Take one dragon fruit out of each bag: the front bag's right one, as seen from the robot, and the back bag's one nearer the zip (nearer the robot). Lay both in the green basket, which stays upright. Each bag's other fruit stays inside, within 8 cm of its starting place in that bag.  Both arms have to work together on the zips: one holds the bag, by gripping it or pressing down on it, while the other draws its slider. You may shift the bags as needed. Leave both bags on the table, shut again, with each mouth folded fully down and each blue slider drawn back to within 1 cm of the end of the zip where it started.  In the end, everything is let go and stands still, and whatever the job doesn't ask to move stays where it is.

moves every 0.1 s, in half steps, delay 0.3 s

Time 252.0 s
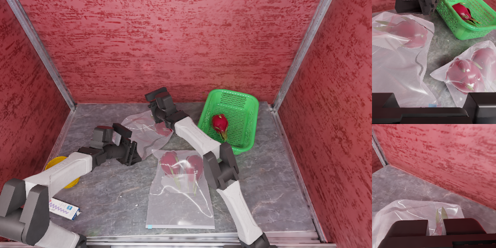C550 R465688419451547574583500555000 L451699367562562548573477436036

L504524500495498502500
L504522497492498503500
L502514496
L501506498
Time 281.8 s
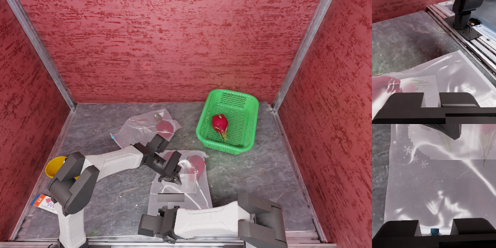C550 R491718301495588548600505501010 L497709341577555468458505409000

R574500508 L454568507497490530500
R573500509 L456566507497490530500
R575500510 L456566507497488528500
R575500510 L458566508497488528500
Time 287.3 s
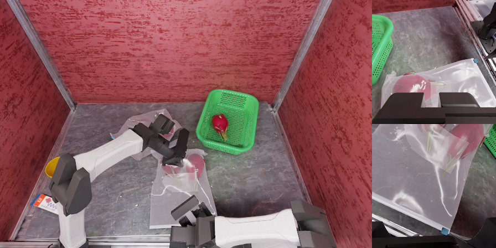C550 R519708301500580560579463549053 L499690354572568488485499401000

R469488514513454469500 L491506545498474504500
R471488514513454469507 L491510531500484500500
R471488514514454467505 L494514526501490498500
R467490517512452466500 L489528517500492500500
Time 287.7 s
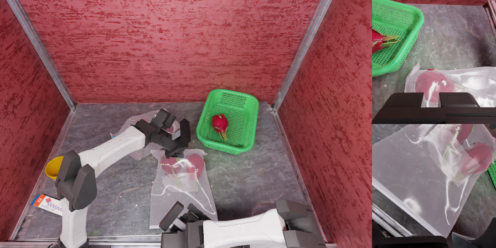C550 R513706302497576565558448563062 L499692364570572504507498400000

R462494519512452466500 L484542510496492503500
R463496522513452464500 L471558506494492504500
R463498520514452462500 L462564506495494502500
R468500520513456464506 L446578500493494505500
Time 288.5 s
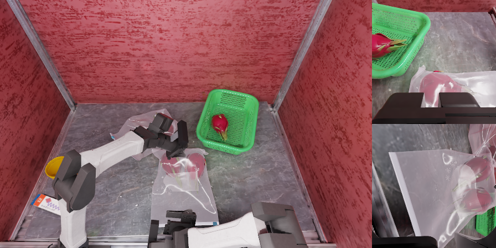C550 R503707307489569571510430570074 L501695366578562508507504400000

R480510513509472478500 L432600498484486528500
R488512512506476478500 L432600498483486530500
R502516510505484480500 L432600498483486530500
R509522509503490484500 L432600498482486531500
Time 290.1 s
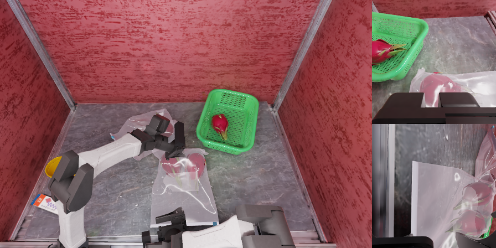C550 R498712310484567573486426565073 L501695366581559507505506400000

R504502502 L434600499482484531500
L432600498482484531500
L432600498482484531500
R501506498 L432600498482484531500
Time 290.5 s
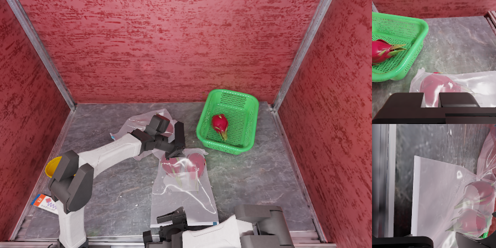C550 R499712310485567573485426565073 L501695366581559507505506400000

R501508498 L432600498482484531500
R499508497 L432600498482484531500
R498508499 L434600499482484531500
R498508499 L434600499482484531500
R499508497 L432600498482484531500
R499508497 L432600498482484531500
R501508498 L434600499482484531500
R499508497 L432600498482484531500
R501508498 L432600498482484531500
R496494500500502500500 L434600499482484531500
R493482501500506500500 L434600499482484531500
R490478502499506502500 L432600498482484531500
R482476505499508506500 L432600498482484531500
R476484504499506511500 L434600499482484531500
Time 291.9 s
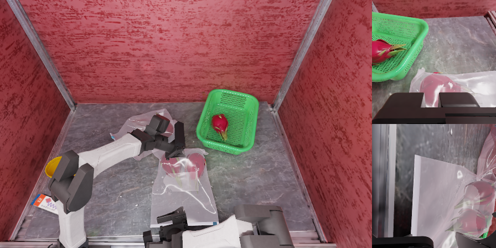C550 R499712310486567573484426565073 L501695366581559507505506400000

R478494505499504511500 L434600499482484531500
R483498503498504508500 L432600498482484531500
R484494501498502508500 L434600499482484531500
R486492497499502506500 L432600498482484531500
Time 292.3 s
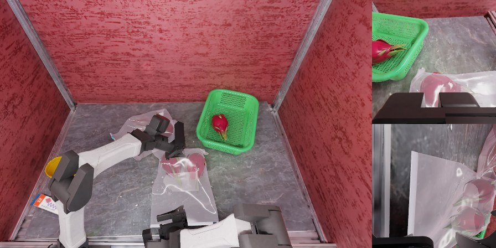C550 R500711311489567573483426566073 L501695366581559507505506400000

R484492497498502508500 L432600498482484531500
R484492497498502508500 L434600499482484531500
R484490497498502508500 L432600498482484531500
R484490497498502508500 L434600499482484531500
R487492498499500506500 L434600499482484531500
R494496499 L432600498482484531500
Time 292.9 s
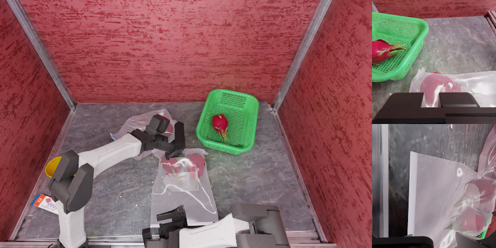C550 R499712312489568573484426566073 L501695366581559507505506400000

L432600498482484531500
L432600498482484531500
L434600499482484531500
L434600499482484531500
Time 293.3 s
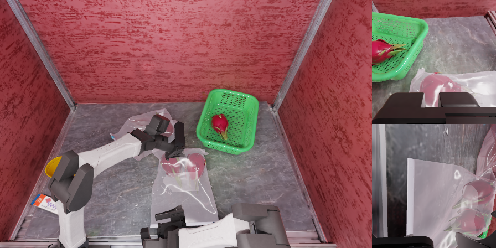C550 R498711311488568573486426566073 L501695366581559507505506400000

L434600499482484531500
L434600499482484531500
R499498506 L432600498482484531500
R498498513 L432600498482484531500
R500498518 L432600498482484531500
R505498521 L432600498482484531500
R506498514 L434600499482484531500
R508498515 L434600499482484531500
R509498518 L434600499482484531500
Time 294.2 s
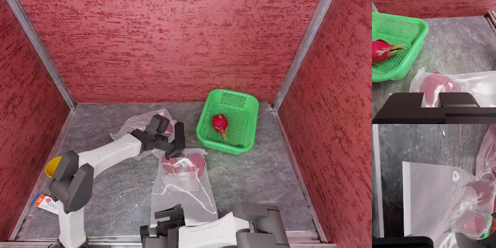C550 R497711313487567573489426567073 L501695366581559507505506400000

R509498518 L434600499482484531500
R513498515 L435600497482484531500
R516498512505500494500 L436600495482484531500
R516498512505502494500 L436600495482486531500
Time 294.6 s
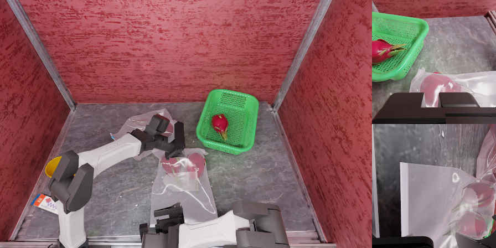C550 R496712314486569571488427568073 L501695367580559508505506400000

R516498512504502496500 L436600493482486531500
R516496512504502496500 L436600495482484531500
R516498512504502496500 L436600495482484531500
R514498512507502495500 L436600493482484531500
R513498509507500495500 L438600494481486531500
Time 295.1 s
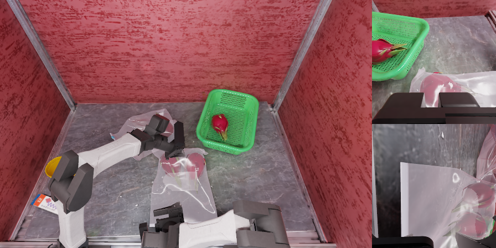C550 R496712314486569571488428568073 L501695367580559508505507400000

R513498509507500495500 L439600492481486531500
R513492509506502496500 L439600492481486529500
R513486509504502496500 L440600491481486529500
R512480508504502496500 L440600491481486531500
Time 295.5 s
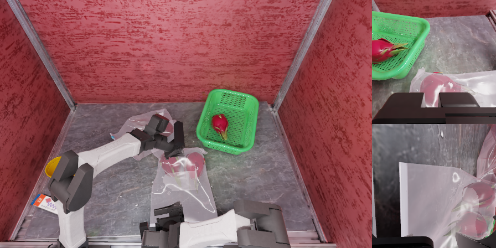C550 R496712315486569571488428568073 L500695367580559508505507400000

R510476507506502496500 L440600491481486531500
R505470507505500498500 L441600489481486531500
R501466507507500499500 L441600489481486531500
R499460506506500501500 L442600487481488531500
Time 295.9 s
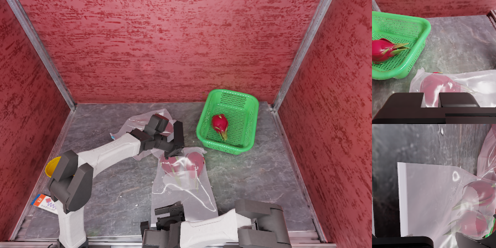C550 R497711315487570571487428568073 L500695368580559509506507400000

R496454504506500501500 L442600487479488530500
R492446503506500501500 L442600487479488530500
R488444501507500504500 L444600486479488530500
R486454502508500506500 L445600484479488530500
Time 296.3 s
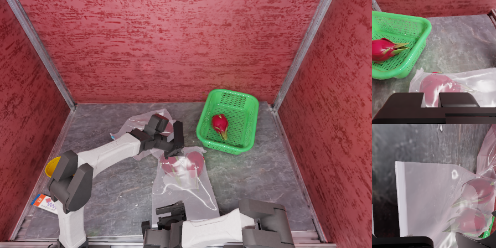C550 R499709315489570571485429569073 L500695368580559510506508401000

R483462503509500509500 L445600484479488530500
R482466505510500507500 L445600484479488530500
R484466505510500507500 L445600484479488530500
R482466505510500507500 L445600484479488530500
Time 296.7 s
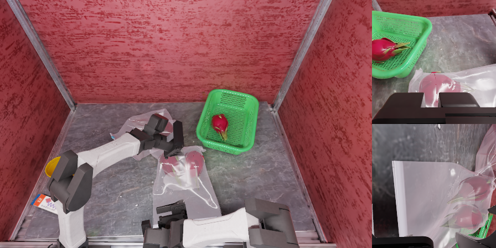C550 R500706315490571570484430569073 L499695368580559510506508401000

R482466505510502507500 L445600484477488529500
R484470505510502507500 L446600482477488529500
R488478505508502506500 L446600482477488529500
R497486505507502504500 L448600479477488529500
R500492504 L451600478478488527500
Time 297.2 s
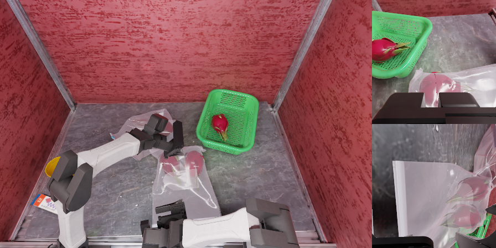C550 R498704315489570570484429569073 L499695369580559510506509401000

R502496505 L451600478478488527500
R502496505 L449600477477488529500
R503496504 L449600477475490528500
R501498503 L452600476475490528500
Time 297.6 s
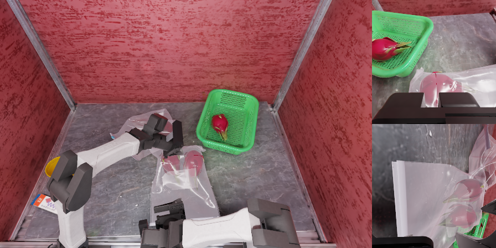C550 R497703315488569572486427567073 L499695369580560511507509401000

R501498503 L451600478475490528500
R499498484 L451600478475490528500
R495498469 L451600478475490528500
R495500469 L451600478475490528500
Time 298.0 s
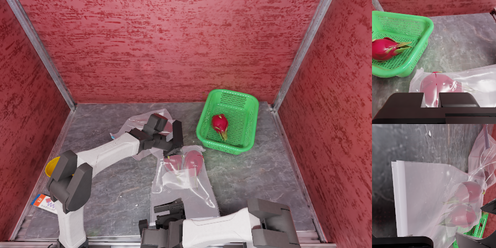C550 R497703315488568572486427567073 L499695369580559511507509401000

R495518464497502501500 L451600478475490528500
R496534458494502499500 L452600476475490528500
R497542456492500498500 L451600478475490528500
R499546462491500496500 L451600478475490528500
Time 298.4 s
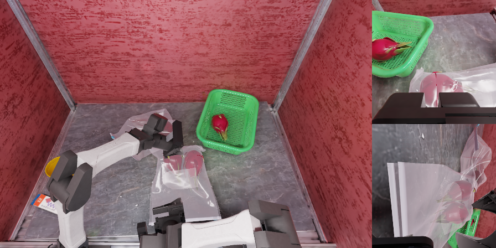C550 R497698313487563577487422562073 L499695369580559511507509401000

R504550469493502496500 L452600476475490528500
R507554472496502494500 L451600478475490528500
R507558472500500496500 L451600478475490528500
R511562474501500494500 L451600478475490528500
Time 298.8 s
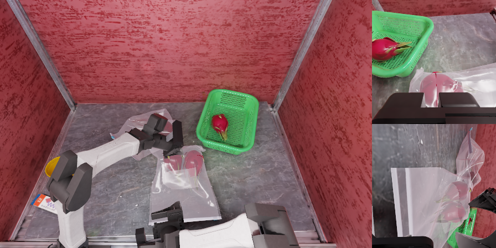C550 R495697310485559579490419558073 L499695369580559511507509401000

R516562477499500493500 L452600476475490528500
R522562482495502488500 L451600478475490528500
R521558484491502487500 L451600478475490528500
R520556483488500488500 L451600478475490528500
